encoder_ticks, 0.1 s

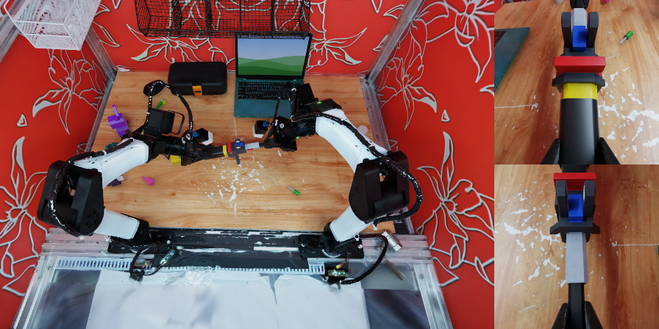R joints 20 93 73 -51 -34 -73, 293 -96 149, 5 63 -78, 99 10 14, 12. L joints -15 83 44 -15 49 55, 276 93 120, 17 -83 -53, -98 -11 -13, 33. Camera -154 -33 869, 46 0 -89, 2 -100 1
2281,3102,2878,1466,1656,1222,12,1877,2990,2553,1872,2609,2678,33

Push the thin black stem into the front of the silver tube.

2311,3118,2898,1466,1657,1238,1,1874,2986,2553,1880,2624,2674,21
